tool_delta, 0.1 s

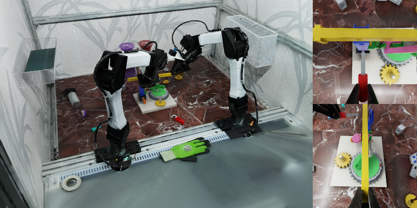R 89 710 1243, -72 64 -27, -36 -2 93, 10. L -53 716 1110, -18 86 48, 94 0 34, 12. Camera 861, 0 60 80, 100 0 0

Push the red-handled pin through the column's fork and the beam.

R494503501499500501490 L500500500500500500488
